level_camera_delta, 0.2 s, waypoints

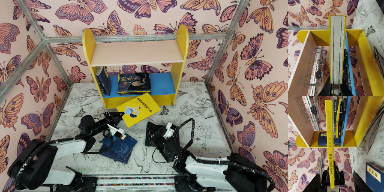R 18 691 364, -51 2 86, 1 100 -1, 54. L -129 679 431, 84 0 55, -1 100 2, 12. Camera 882, -1 77 64, 100 1 0

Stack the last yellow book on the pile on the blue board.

R500495500501501501499 L500500500500500500488
